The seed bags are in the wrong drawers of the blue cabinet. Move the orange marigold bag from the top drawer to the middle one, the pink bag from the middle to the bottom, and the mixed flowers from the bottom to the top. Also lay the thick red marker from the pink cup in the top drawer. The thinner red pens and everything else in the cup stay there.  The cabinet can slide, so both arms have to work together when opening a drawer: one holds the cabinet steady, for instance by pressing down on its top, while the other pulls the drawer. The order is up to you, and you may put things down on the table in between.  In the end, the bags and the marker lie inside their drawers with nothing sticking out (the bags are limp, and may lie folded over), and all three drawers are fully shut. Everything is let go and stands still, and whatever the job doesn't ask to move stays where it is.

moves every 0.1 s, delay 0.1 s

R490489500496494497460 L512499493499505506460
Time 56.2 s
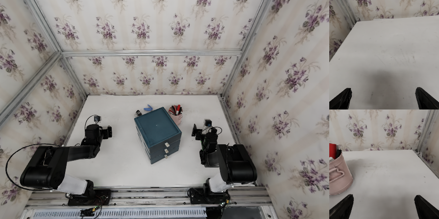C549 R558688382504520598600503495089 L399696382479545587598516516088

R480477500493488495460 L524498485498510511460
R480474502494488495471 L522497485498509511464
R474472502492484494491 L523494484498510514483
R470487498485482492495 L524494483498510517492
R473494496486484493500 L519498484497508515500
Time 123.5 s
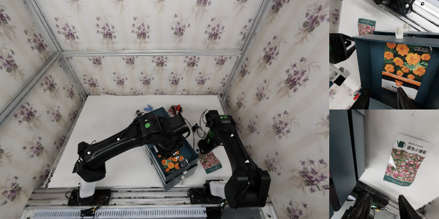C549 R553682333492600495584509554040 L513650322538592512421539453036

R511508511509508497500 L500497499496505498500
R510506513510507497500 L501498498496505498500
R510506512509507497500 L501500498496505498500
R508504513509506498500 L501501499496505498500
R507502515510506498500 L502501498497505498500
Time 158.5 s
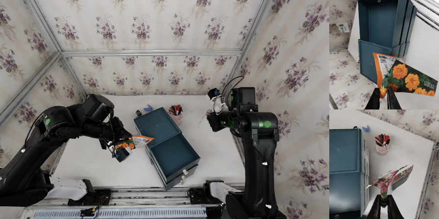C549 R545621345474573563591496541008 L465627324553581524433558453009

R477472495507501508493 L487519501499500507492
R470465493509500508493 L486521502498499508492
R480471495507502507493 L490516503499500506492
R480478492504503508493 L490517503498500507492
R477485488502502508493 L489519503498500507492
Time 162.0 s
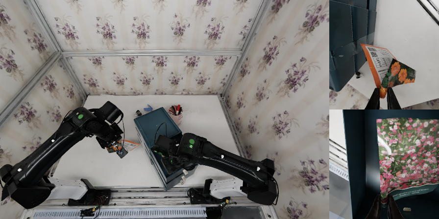C549 R506666310485598514585506552008 L446655335517597519425525439009

R493515497497500499493 L498503497
R494504499 L499501497
R496502499 L499501498
R498502499500500501517
R498502499500500501517
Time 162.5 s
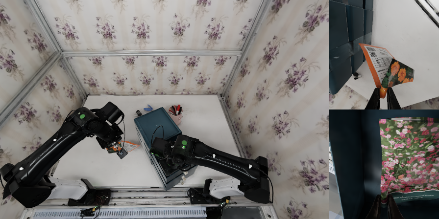C549 R505670309488599510585505552010 L446656335515597518424523439009

R499502499500500501514
R500502499
hold
hold
R503483498
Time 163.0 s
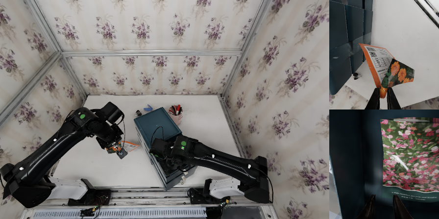C549 R504671309487599510585506552024 L446656335515597518424523439009

R505469497501500503500
R505469497
R507468500503501505500
R510472502504502505500
R509472504505502506500
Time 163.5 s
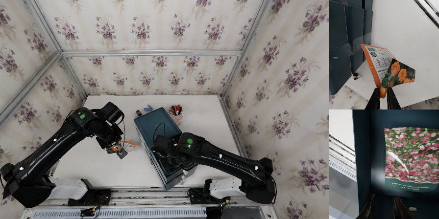C549 R504663309482598512585510552024 L445656335515597518424523439009

R508473507506503507500
R508478508506503506500
R507481509506503504500
R506484509506503503500
R505484509505503503500
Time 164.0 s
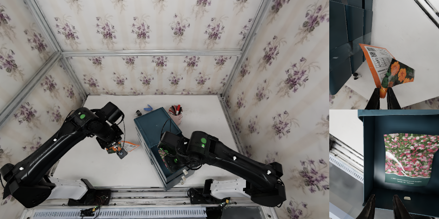C549 R506655309474595516585515551024 L445656335514597518424523439009

R505485509505503503500
R505484509505503504500
R505485508505503504500
R504487507505502503500
R503490507504502502500
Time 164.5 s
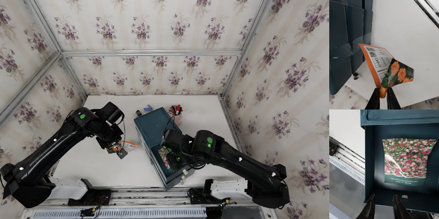C549 R507652310470593520585517550024 L445656335514597518424523439009

R502492507503502501500
R502493506503502500500
R502493506503501500500
R502493506503501500500
R502495505
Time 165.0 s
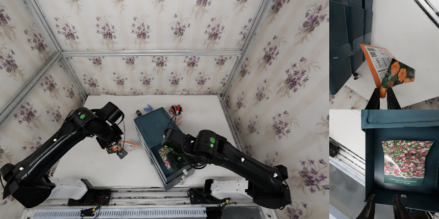C549 R507650311469593521585517550024 L445656335515597518424523439009

R501498503
hold
hold
hold
hold
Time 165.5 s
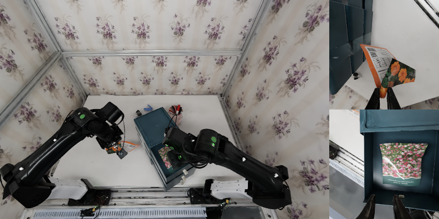C549 R508650312470592523586516549024 L445656335515597518424523439009

hold
hold
hold
hold
hold
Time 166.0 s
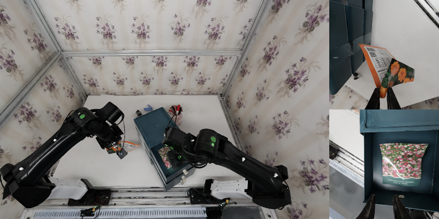C549 R508650312470592523586516549024 L445656335515597518424523439008

hold
hold
hold
hold
hold
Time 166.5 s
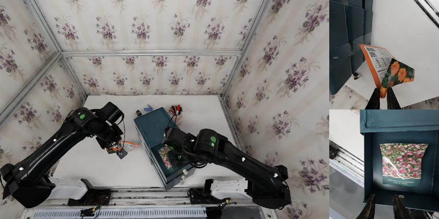C549 R508650312470592523586516549024 L445656335515597518424523439008

hold
hold
hold
hold
hold
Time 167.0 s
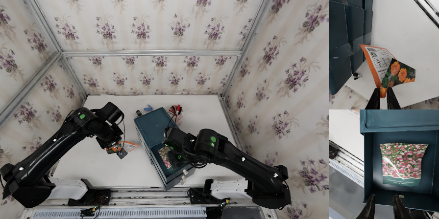C549 R508650312470592523586516549024 L445656335515597518424523439008

hold
hold
hold
hold
hold
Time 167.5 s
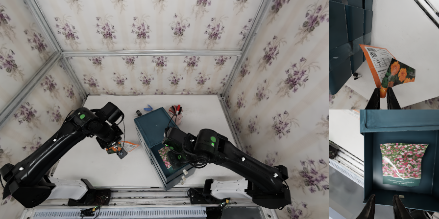C549 R508650312470592523586516549024 L445656335515597518424523439008

hold
hold
hold
hold
hold
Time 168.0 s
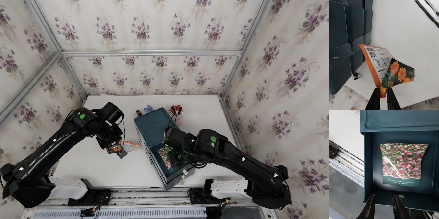C549 R508650312470592523586516549024 L445656335515597518424523439008

hold
hold
hold
hold
hold
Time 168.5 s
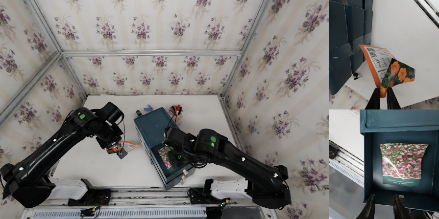C549 R508650312470592523586516549024 L445656335515597518424523439008

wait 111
R503501515501503501506
R506502530503505501506
R507503542505507501500
R506506543505505500500
R504508543505503499500
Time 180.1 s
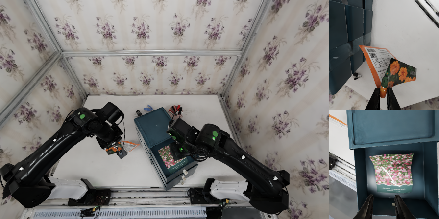C549 R510649322470591529590516541030 L445656335515597518424523439008

R504508544505503499500
R503506544505502500500
R503505544506502501500
R503505544506503501500
R503504545506503501500
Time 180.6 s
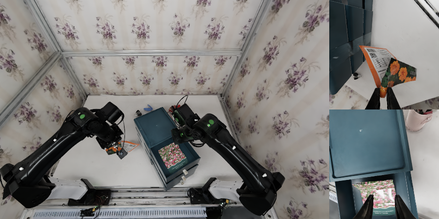C549 R513650340473589538593514532030 L445656335515597518424523439008

R503504546506503500500
R503503547506504501500
R503501547507504501500
R503498548508505502500
R503496549508505502500
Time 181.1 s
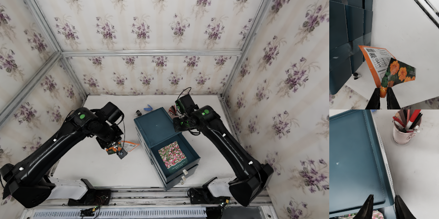C549 R517654357478587544596512524030 L445656335515597518424523439008

R503497550509505503500
R503499550509505502500
R503501550509506502500
R503502550509506502500
R504502551509506502500
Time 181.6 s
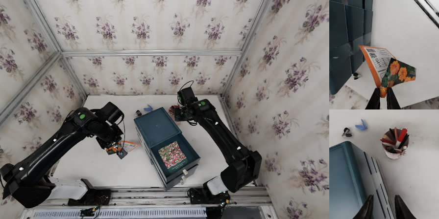C549 R519656375481584551598513516030 L445656335515597518424523439008

R506502551510507502500
R506503552510508501500
R507504552510508501500
R507504550510508501500
R506501538509507501500
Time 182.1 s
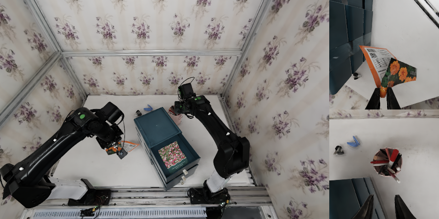C549 R521661393485580558599513508030 L445656335515597518424523439008

R505500532508507501500
R503499529508507501500
R504500528507507501500
R505502526506507501500
R505501522506506501500
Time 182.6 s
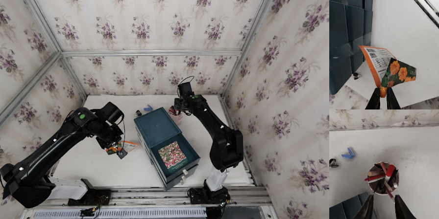C549 R522665402488577563599513503030 L445656335515597518424523439008

R504499519506506501500
R504499517505505501500
R504501516504505501500
R504503516504505501500
R504502516504505500500
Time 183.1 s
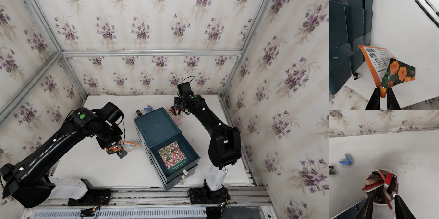C549 R523666407490574566599513500030 L445656335515597518424523439008

R504500513503504500500
R504499510503504500500
R503498508503503501500
R503497507503503501500
R503498507502503501500
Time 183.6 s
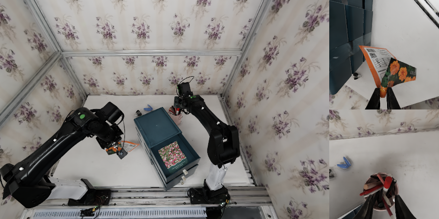C549 R523667409491573567599513499030 L445656335515597518424523439008

R503499506502503500500
R503499505
R502499504
R501499503
hold
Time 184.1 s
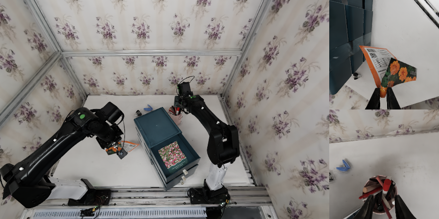C549 R524666410493572569599513496030 L445656335515597518424523439008

hold
hold
hold
hold
hold
hold
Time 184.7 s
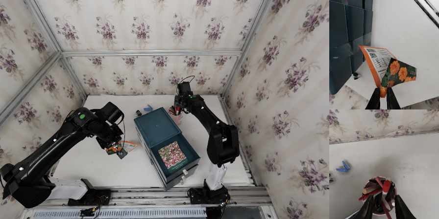C549 R524666411493572569599514496030 L445656335515597518424523439008

hold
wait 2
R500508504
R500515508
R500521511
R500522510
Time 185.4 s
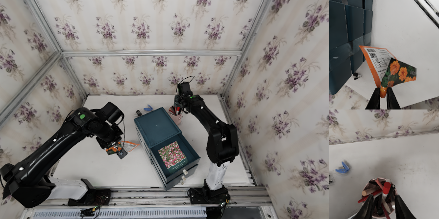C549 R524668412493572570599514496030 L445656335515597518424523439008

R499520508
R499516503
R499516502
R500517501
R500519501497498500500
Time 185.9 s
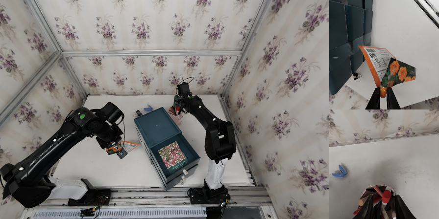C549 R524671416494570571599514495030 L445656335515597518424523439008

R500521500497498500500
R499521500497498500500
R498519499497498500500
R498516498497497500500
R498514497497497499500
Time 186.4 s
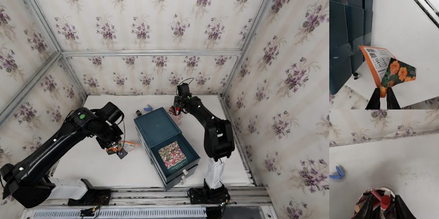C549 R525674418494571570599514494030 L445656335515597518424523439008

R499511496498498499500
R498510496498498499500
R498511496498498499500
R498511495498498499500
R499510495498498499500
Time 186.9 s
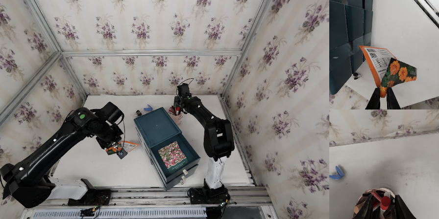C549 R525675418494571570599514494030 L445656335515597518424523439008

R499507497
R499502499
hold
hold
hold
